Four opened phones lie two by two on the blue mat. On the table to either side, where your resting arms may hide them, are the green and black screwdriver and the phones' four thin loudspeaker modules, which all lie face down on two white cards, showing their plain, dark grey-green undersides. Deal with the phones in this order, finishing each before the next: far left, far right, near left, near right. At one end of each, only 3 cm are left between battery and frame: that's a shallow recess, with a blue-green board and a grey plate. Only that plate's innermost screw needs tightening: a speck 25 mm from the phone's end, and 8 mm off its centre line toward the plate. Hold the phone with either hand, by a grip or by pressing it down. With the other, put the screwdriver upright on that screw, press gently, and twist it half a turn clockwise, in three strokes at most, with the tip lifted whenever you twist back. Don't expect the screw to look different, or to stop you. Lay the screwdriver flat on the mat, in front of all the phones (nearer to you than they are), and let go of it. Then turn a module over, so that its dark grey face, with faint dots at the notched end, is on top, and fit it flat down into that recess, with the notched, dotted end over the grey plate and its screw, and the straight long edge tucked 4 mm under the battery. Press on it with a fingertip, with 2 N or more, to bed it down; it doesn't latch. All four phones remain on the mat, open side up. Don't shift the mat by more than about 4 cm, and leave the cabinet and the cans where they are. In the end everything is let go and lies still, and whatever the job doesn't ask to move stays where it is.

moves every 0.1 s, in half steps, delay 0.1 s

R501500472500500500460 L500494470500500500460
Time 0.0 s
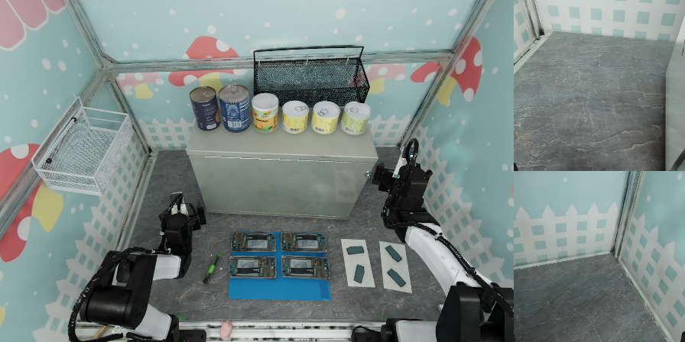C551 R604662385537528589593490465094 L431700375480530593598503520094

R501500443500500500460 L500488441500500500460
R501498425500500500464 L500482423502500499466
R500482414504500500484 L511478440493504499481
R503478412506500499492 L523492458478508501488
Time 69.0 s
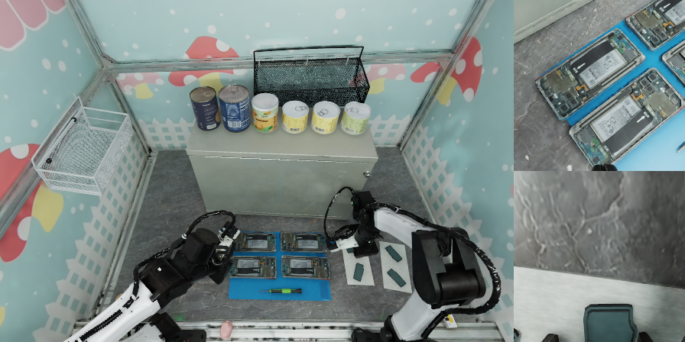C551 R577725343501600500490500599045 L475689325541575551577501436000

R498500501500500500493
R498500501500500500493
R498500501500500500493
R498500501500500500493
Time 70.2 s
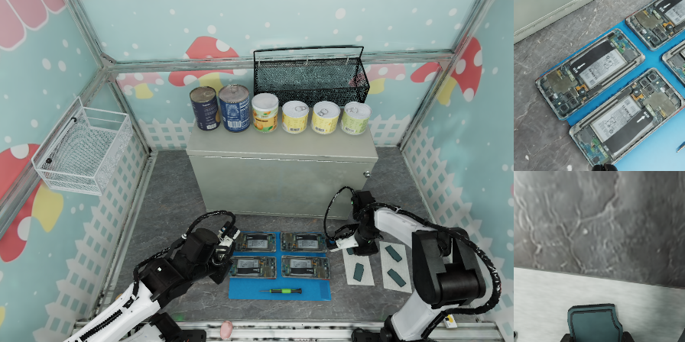C551 R577725344500600501490499599027 L475689325541575551577501436000

R492442497 L510496506495506487540
R490424498 L513496507495508482540
R473410501507496512500 L523492506493514474539
R456410498511490526500 L531488506495520469530
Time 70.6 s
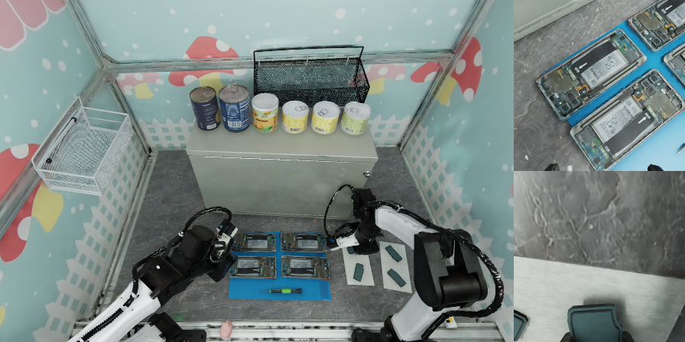C551 R576721344500600500490500600027 L474689327544575550577497437057

R439424487513486538500 L535488506493522465510
R425434487515482546500 L540490504492524463500
R417442488517478550500 L541490501491526462500
R412452483515478551500 L540492499493526461500
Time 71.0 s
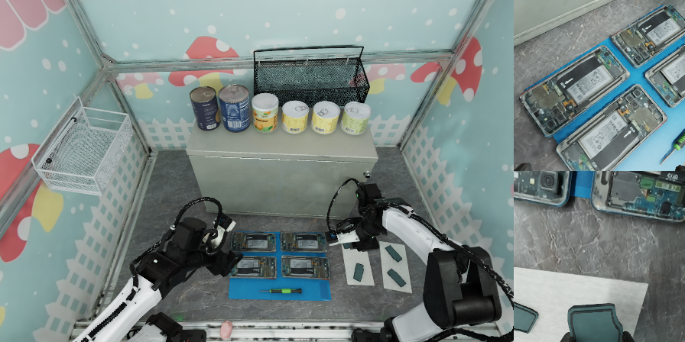C551 R569711343483598507487491599027 L476687329556570545573484434078

R409454487519476553500 L539492497493526461500
R408450492522478554500 L540492495493528461500
R405446496525478555500 L538488496493528461500
R404442499527478556500 L538488496493528461500
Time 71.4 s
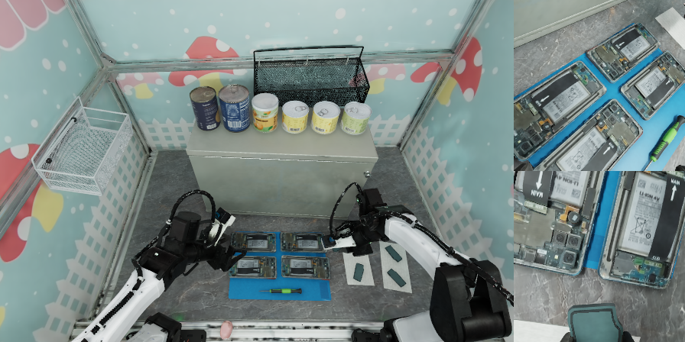C551 R557708339460591509482482597027 L480686332569562537565470430078

R405442500527478556500 L536486495492526459500
R407440499528480558500 L536486495492526459500
R406436502528480558500 L533486494492526459500
R408432501529482559500 L532484492492526459500
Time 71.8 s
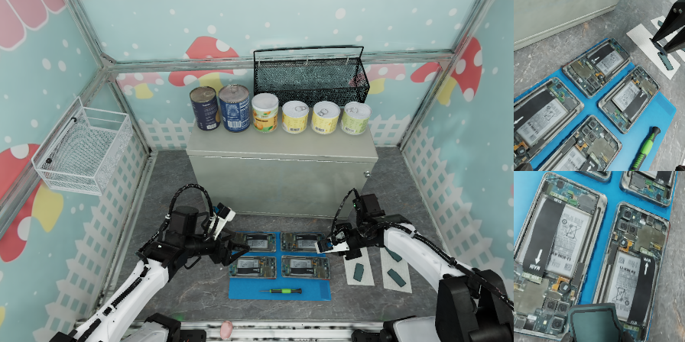C551 R545704337439578512479469593027 L483685334580552529554457427078

R407428504529482559500 L531484490491524457500
R409426503527482560500 L530484489491524457500
R407422504530482561500 L531484486491524457500
R410420505530482561500 L531484486491524457500
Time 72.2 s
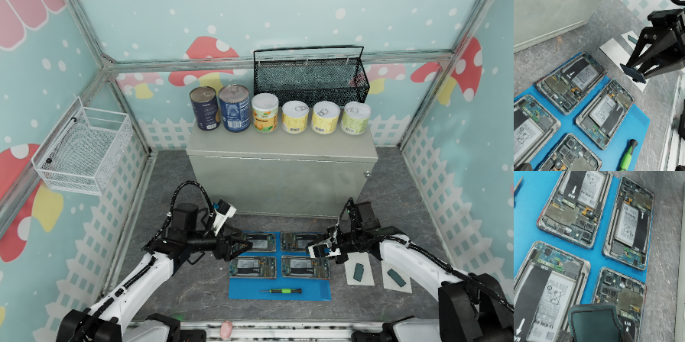C551 R533700335421560512481457588027 L487684335590539521540446426078

R410416505531480563500 L529482482491524457500
R411412506534480564500 L526482482492524459500
R435424510528486549500 L519482481495520469500
R443426508526488545500 L518480479498520470500
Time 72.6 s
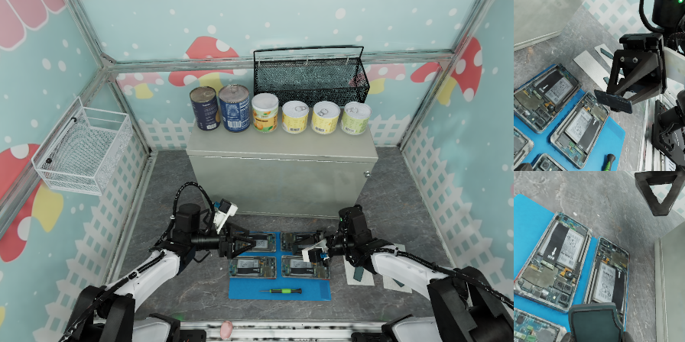C551 R521696333408538509486446583027 L490684336596524513526437427078

R446422508527488542500 L517482477497520472500
R446430504526488541500 L518490475495520473500
R461438503521490532500 L514490475496518480500
R468436503523492531500 L511486474500516482500
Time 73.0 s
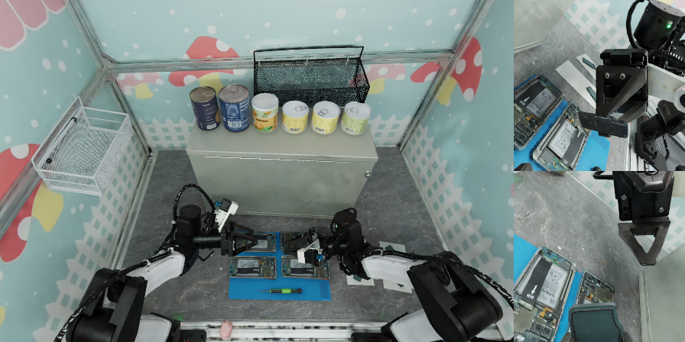C551 R514693333403522507492440580027 L493683337599514509516432428078

R471438504522494529500 L509486475501516484500
R470448500520492525500 L508494473499514485500
R474452498518494522500 L507500474496514488500
R477450499518494522500 L507498474499514489500
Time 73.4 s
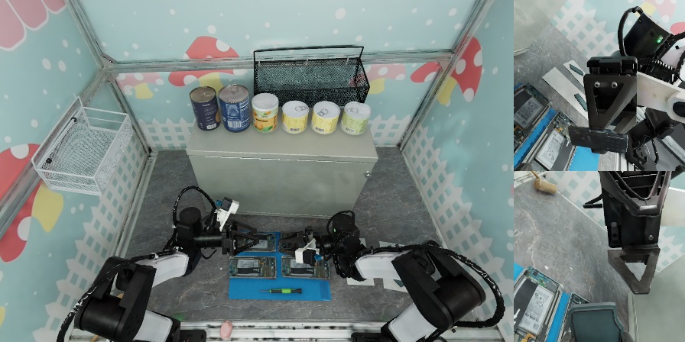C551 R510690333401513505495437577027 L494682337600507506509431428078

R477452499518496522500 L505496475499514489500
R478456501516496521500 L505500475497512490500
R482458500515498519500 L504502473498512492500
R488458504515498515500 L502500474499510494500
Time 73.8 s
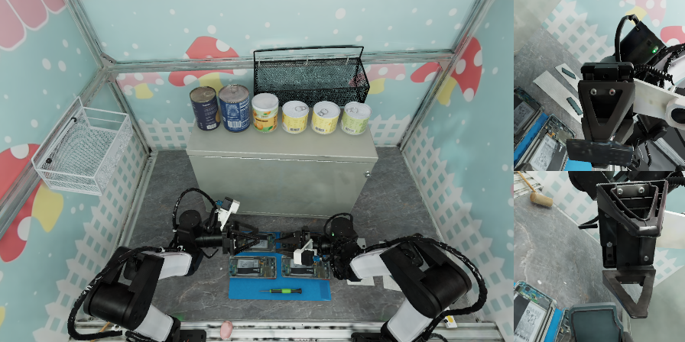C551 R507688333400506502497434575027 L495681337600502504505430428078

R491460505515500512500 L500500475500510496500
R494464506512500510500 L499504476499508498500
R494468506512500510500 L499508476497508499500
R494470506511500508500 L500508479496506502500
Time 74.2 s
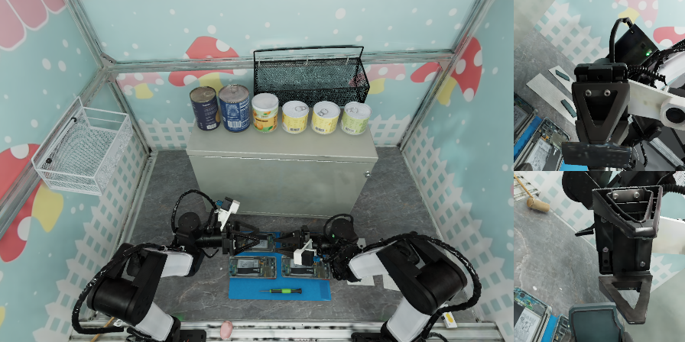C551 R506687333400504502499433574027 L495681335600500502502431428078

R494474506510500506500 L501506488
R494480506507502505500 L502504495
R496484505506502503500 L499502498
R497490504
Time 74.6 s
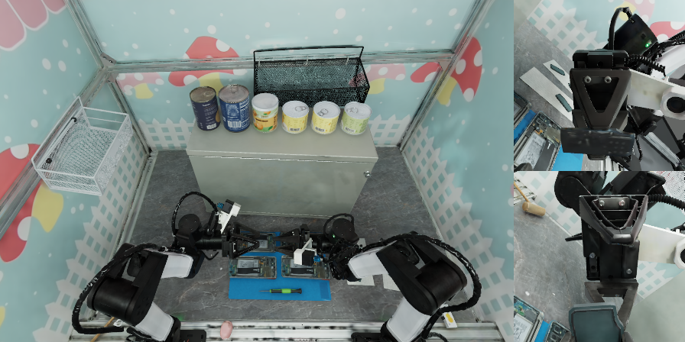C551 R506684332400501501500431572027 L495681334600500500500430429078

R498492505
R500494504
R501496502
hold
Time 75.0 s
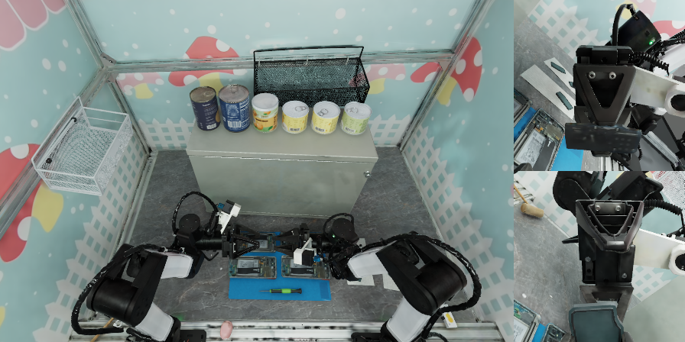C551 R505684333400500501500430571027 L495682333600501500500429429078

hold
hold
hold
R500504500
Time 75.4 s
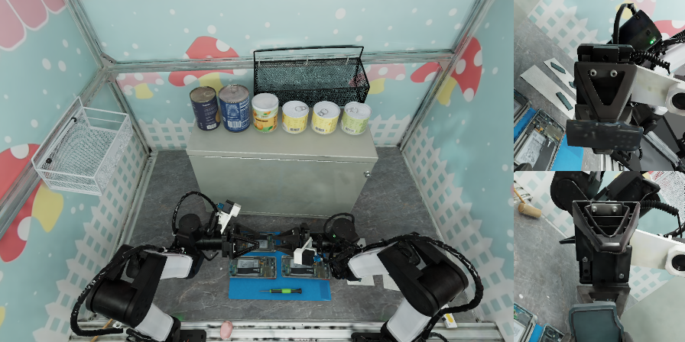C551 R506683333400500502501429571027 L495682333600501500500430429078

R500504500
R500504500
R500504500
hold
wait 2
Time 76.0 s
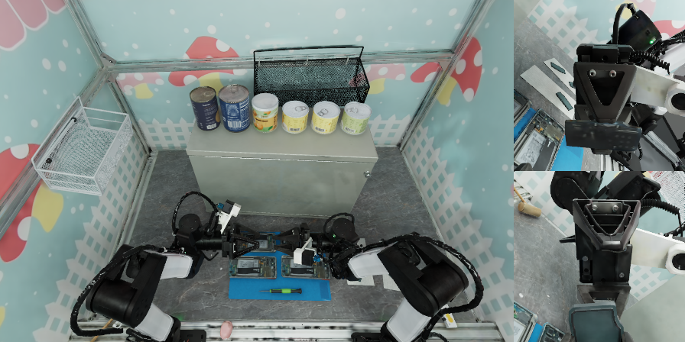C551 R506683333400500502501429571027 L495682333600501500500430429078

hold
L516500501506500499500
L530498502512500498500
L538498503515500499500
L528500510514498497500
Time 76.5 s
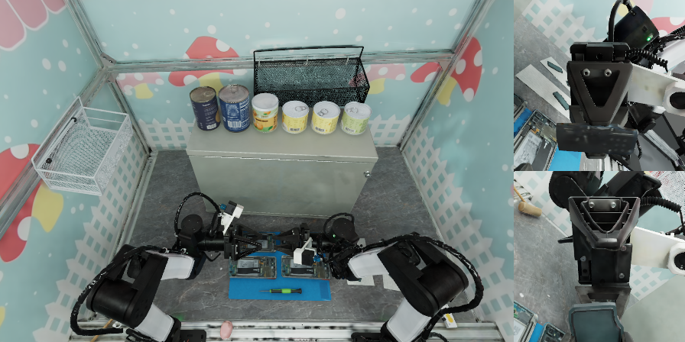C551 R506683333400500502501430571027 L498681332600501498499431428078

L524498519511496499500
L522498520508494498500
L525496516506496499500
L522500516
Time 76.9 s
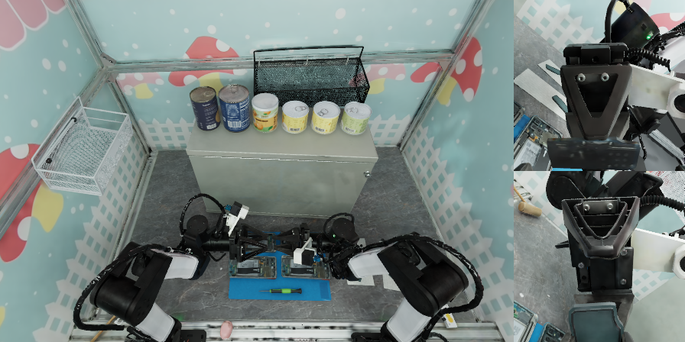C551 R506683333400500502501430571027 L501681331600500497498434425078

L520500517
L520502517
L519502515
L517504516
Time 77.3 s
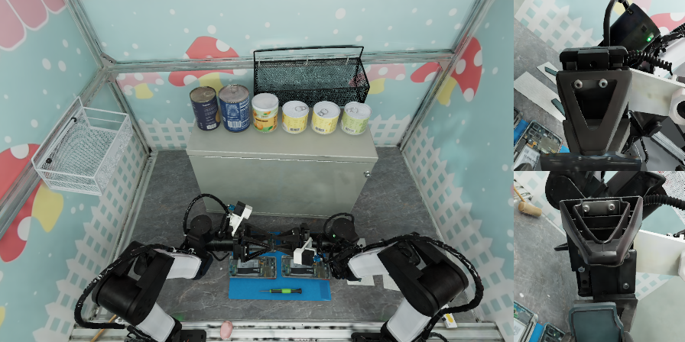C551 R506683333400500502501430571027 L503681331600500498498435424078

L513502516
L509502518
L508502516
L507504514
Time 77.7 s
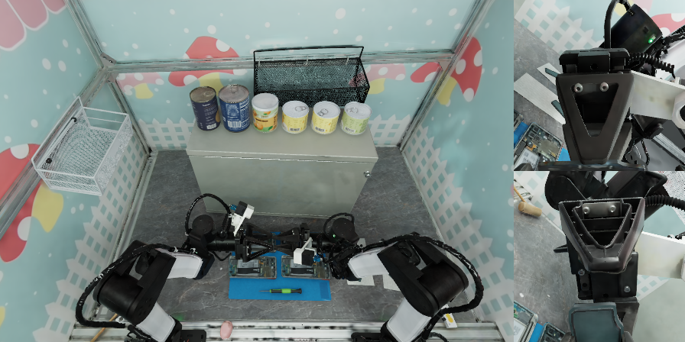C551 R506683333400500502501430571027 L504681332600500498499435424078

L507504512
L507504512
L506504511
L504502507
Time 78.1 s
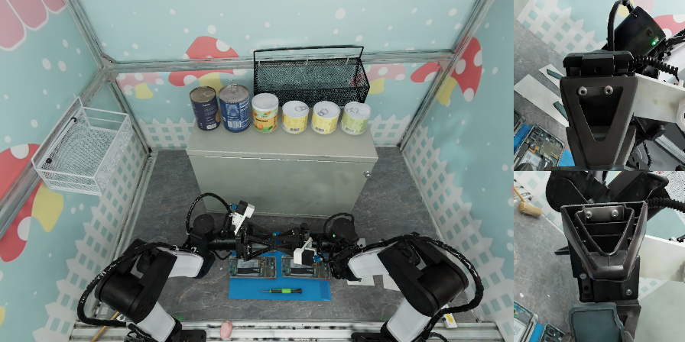C551 R506683333400500502501430571027 L505681333600500499499435424078

hold
hold
hold
L500500500502500499495
L500500500500500500495
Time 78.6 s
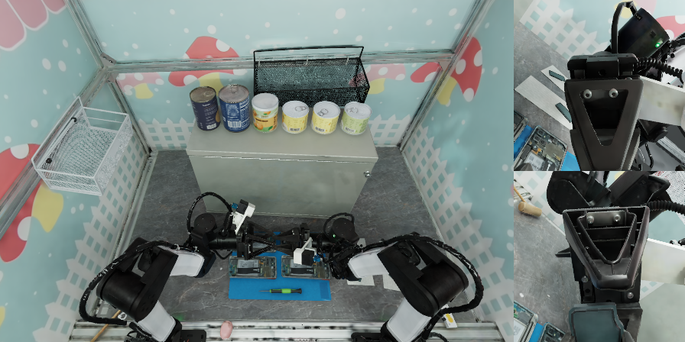C551 R506683333400500502501430571027 L505682334600501499500435424077

L500500500502500499492
L500498500502500499492
L500498500502500499492
L499498498502500499492
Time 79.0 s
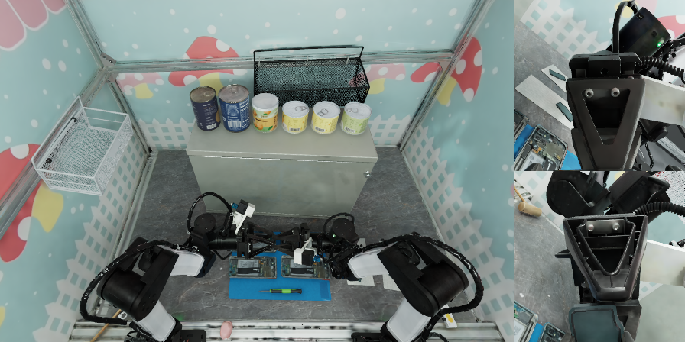C551 R506683333400500502501430571027 L505682334600501499500435424065

L499498498502500499492
L500498500502500499492
L500500500500500500492
L500500500500500500492
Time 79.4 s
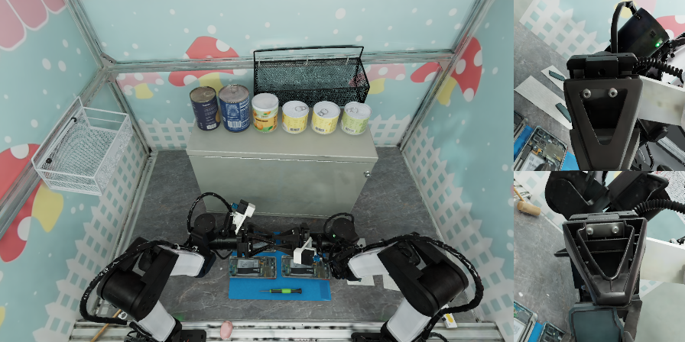C551 R506683333400500502501430571027 L505682334600500499500435424057

L500500500500500500495
L500500500500500500495
L500500500500500500506
hold
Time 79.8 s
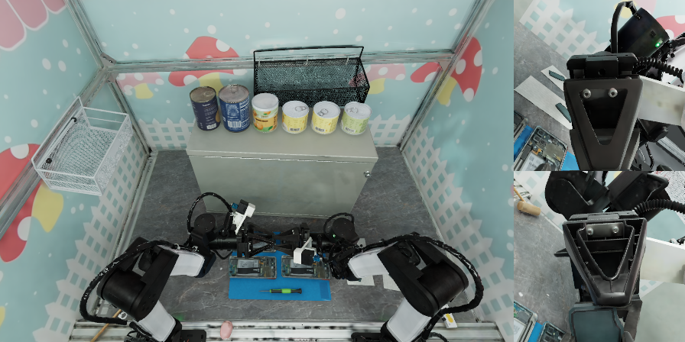C551 R506683333400500502501430571027 L505682334600500499500435424057

hold
hold
R500500500500500500522
R500500500500500500522
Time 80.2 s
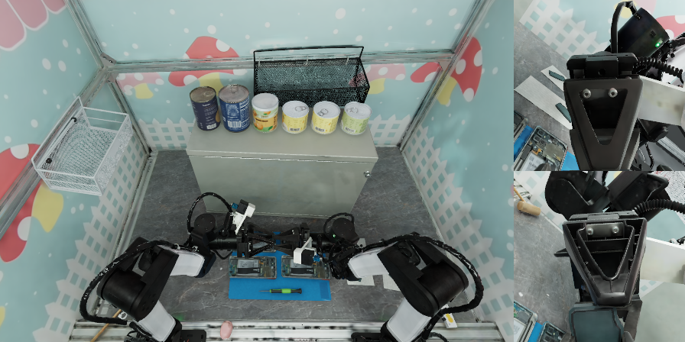C551 R506683333400500502501430571030 L505682334600500499500435424057

R500500500500500500514
hold
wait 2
R530500500 L470500500
R559500500 L440500502
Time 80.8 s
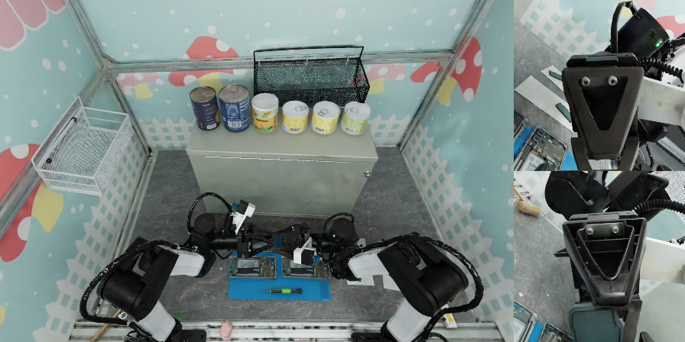C551 R506683333400500502501430571048 L505682334600500499500435424057

R566504497489512497495 L450508504507504512500
R557500488478520493495 L474514498512512523500
R542498480471526493494 L503516492515522533500
R537506489463534490500 L509530495514524540500
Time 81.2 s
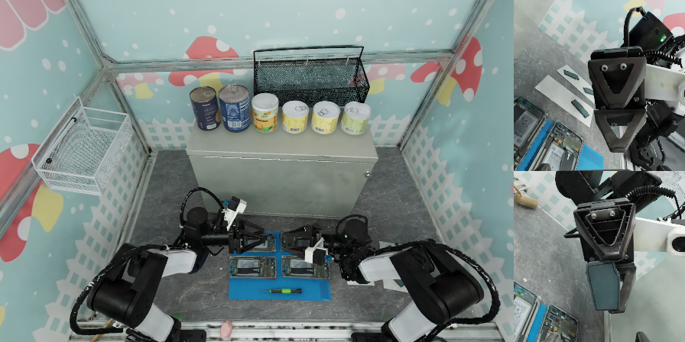C551 R514682333400502508505432573043 L499681338600506501505441420057

R539524497454540486500 L507550487505522545500
R542534503450544483500 L505560479503522548500
R542538503449544484500 L501562481504518550500
R540544499448544482500 L498566483504516550500
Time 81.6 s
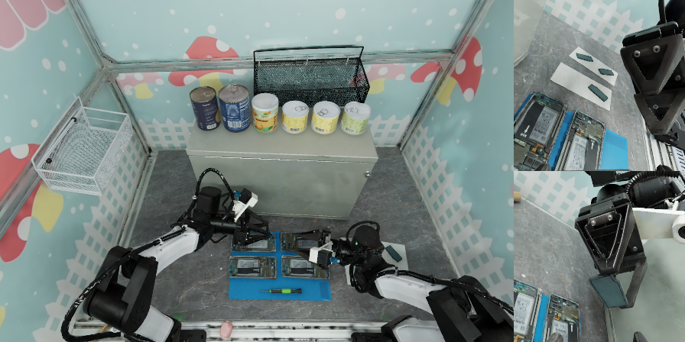C551 R520679332403507525516441579041 L503682342597524495507453412057

R541550496445542482500 L495566482502516551500
R543552495445544482500 L495558487504516550500
R546556496445544482500 L494550489507516548500
R547556495444546480500 L493548490507514548500
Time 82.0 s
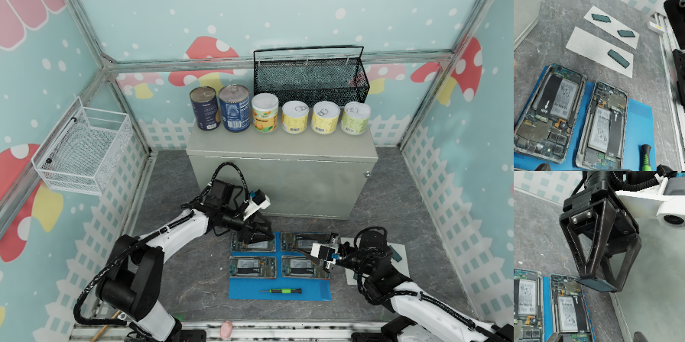C551 R524679331410517540529455585041 L505689343589546491510462408057

R548554497445546482500 L493546490507514548500
R549542499448546482500 L492544493507514548500
R548530502453546484500 L490542494508514550500
R550524501455546483500 L488542495508512550500
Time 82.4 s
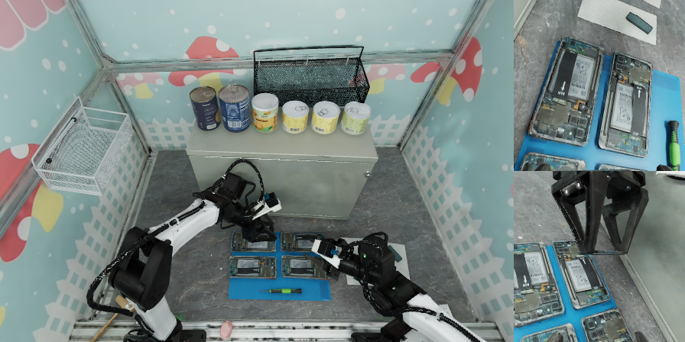C551 R530684330421534551544473586041 L507693346576564491510474404057

R551524498456546485500 L486542491508512550500
R553522497456546485500 L484544491508512550500
R552522495458546484500 L478544489508510550500
R551518493459546486500 L476544488510510549500
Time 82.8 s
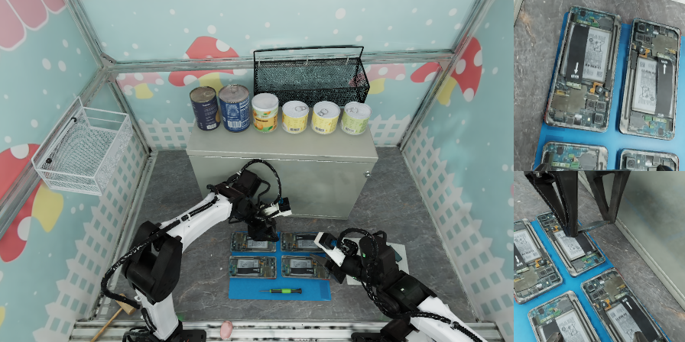C551 R536686329435550557559486580041 L508698347560580493507486401057

R550516492463544486500 L474542484508510545500
R546516494467540488500 L474538484506508542500
R542514494472534490500 L475532486504506537500
R531512495480524492500 L475522486501504527500
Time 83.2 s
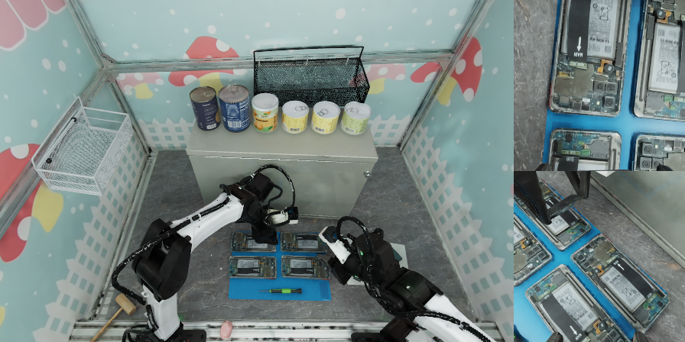C551 R542687329449564558572495569041 L508703347543590498503496400057

R527506495485520492500 L476520488500502525500
R522500495485520492500 L477518487500504525500
R523496497485522492500 L481522485501504527500
R523498497483522493500 L482522483501504527500
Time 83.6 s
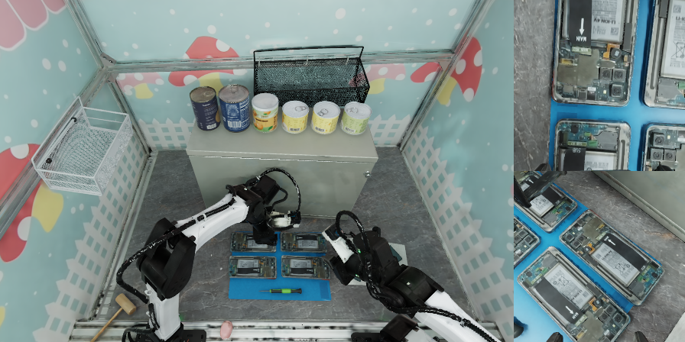C551 R545689328458571556579499562041 L507706348534594501501501400057

R520500496488518495500 L480518483498502522500
R514500497494512497500 L479512486495500516500
R510498497499506498500 L480506488493498513500
R506494499 L481504485491498509500
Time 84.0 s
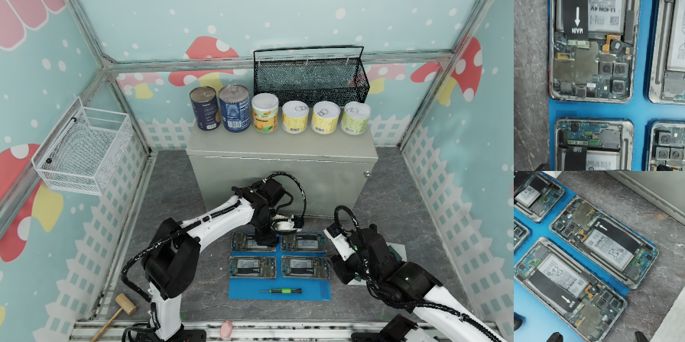C551 R547690327463576554583501556041 L507707348528596504498505400057

R504494500 L483504484491498509500
R503492501 L482506483490498507500
R503492501 L485504485492498506500
R501492502 L490504489494500506500
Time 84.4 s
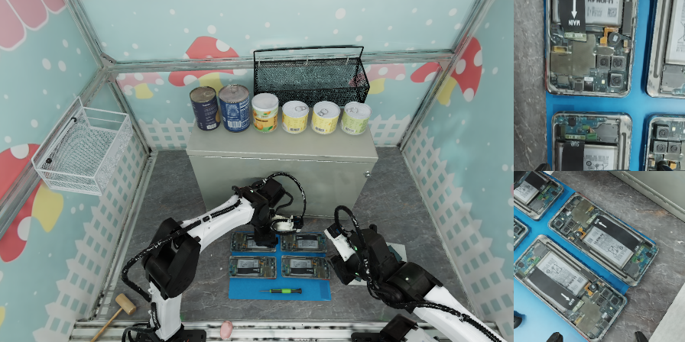C551 R548690327464576554583501555041 L506708347525597503498503400057

R499494503 L494502492
R498496501 L496502497
hold
hold
